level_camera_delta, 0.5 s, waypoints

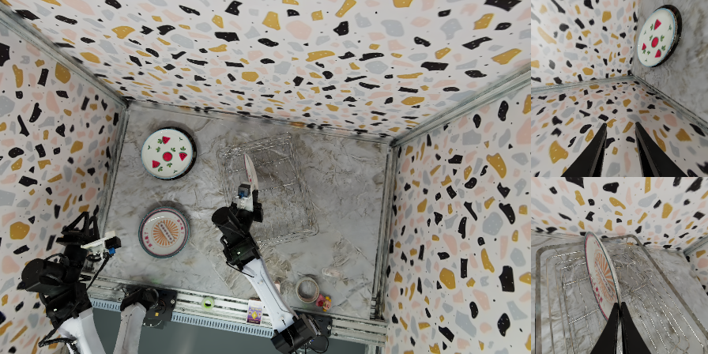R -38 921 59, 29 56 78, 95 -22 -20, 4. L -535 821 -22, 4 37 93, 0 93 -37, 36. Camera 1119, 0 99 12, 100 0 0

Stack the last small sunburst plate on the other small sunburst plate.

R483392461501500538496 L500500500500500500501
